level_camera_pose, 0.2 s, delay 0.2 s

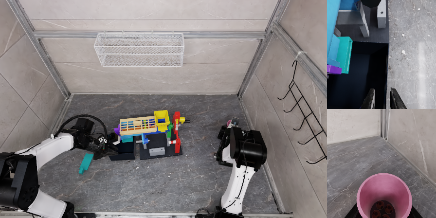R 370 826 562, 42 28 87, 90 -1 -43, 51. L -230 779 399, 70 71 10, 14 1 -99, 22. Camera 873, 0 76 65, 100 0 0
R593706390542528587590499457051 L443695350570571510514501401022

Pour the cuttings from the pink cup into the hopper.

R589697390540528587591497459046 L437691347565573521531499405040
